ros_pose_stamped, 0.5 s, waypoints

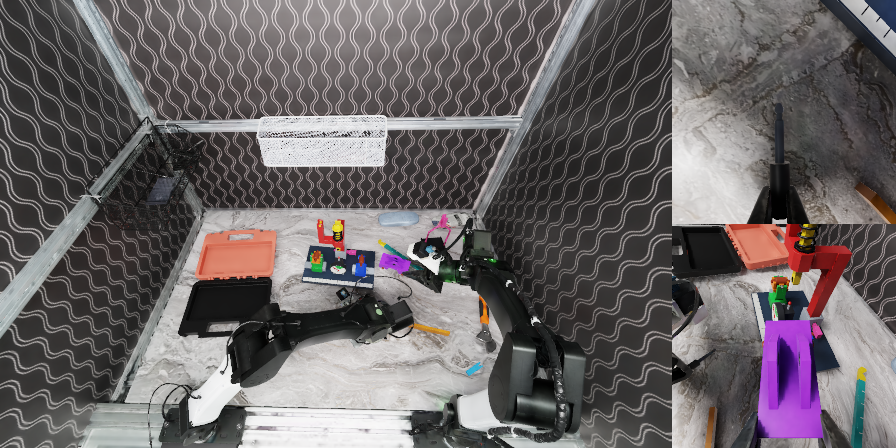R 351 -218 193, 40 78 -49, 92 -36 17, 36. L 250 -82 39, 42 13 -90, 56 -82 14, 11. Camera -82 -44 870, 66 4 -75, 3 -100 -3
right_pose: {position: {x: 0.3507, y: -0.2177, z: 0.1929}, orientation: {x: -0.687, y: -0.523, z: -0.454, w: 0.219}}
right_gripper: {position: 0.0358}
left_pose: {position: {x: 0.2502, y: -0.0816, z: 0.0385}, orientation: {x: 0.926, y: 0.303, z: 0.225, w: 0.004}}
left_gripper: {position: 0.0109}

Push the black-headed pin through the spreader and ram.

right_pose: {position: {x: 0.3975, y: -0.1678, z: 0.1707}, orientation: {x: -0.667, y: -0.552, z: -0.421, w: 0.270}}
right_gripper: {position: 0.0000}
left_pose: {position: {x: 0.2643, y: -0.0676, z: 0.0694}, orientation: {x: 0.923, y: 0.279, z: 0.220, w: 0.147}}
left_gripper: {position: 0.0000}
